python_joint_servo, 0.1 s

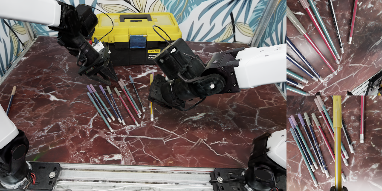R joints 60 71 39 -19 14 63, 197 -41 115, 49 42 -76, -1 -87 -49, 6. L joints -22 93 65 -47 33 -28, 274 94 116, -3 -59 -81, 3 -81 59, 25. Camera -214 -4 534, 71 -1 -70, 2 -100 3
right.servo_j([1.054, 1.232, 0.689, -0.327, 0.238, 1.108])
right.gripper.move(0.006)
left.servo_j([-0.379, 1.630, 1.140, -0.822, 0.584, -0.486])
left.gripper.move(0.025)

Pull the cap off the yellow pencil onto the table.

right.gripper.move(0.000)
left.servo_j([-0.508, 1.713, 1.213, -0.568, 0.698, -0.708])
left.gripper.move(0.026)
